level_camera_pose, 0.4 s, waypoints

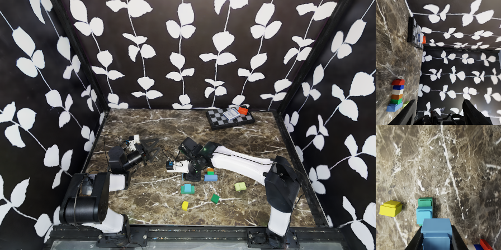R 3 786 352, -35 94 3, 2 -3 100, 31. L -132 708 463, 78 3 62, -1 -100 5, 60. Camera 898, 1 77 64, 100 -1 0
R501697338465594503502497600031 L467677366578503562499400505060

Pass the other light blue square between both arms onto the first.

R503706332484599499500501600000 L467676365579501562499400502060
